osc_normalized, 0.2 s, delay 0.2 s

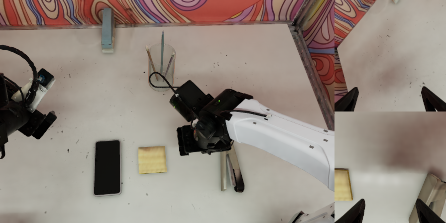R 245 -113 66, 13 0 -99, 9 -100 1, 74. L 340 304 130, 70 -1 -71, -47 -76 -45, 91. Camera 0 5 723, 47 -5 -88, -3 -100 4

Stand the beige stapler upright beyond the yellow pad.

[0.039, -0.128, 0.007, 0.020, 0.006, -0.092, -0.56, 0.000, 0.000, 0.000, 0.000, 0.000, 0.000, -0.99]
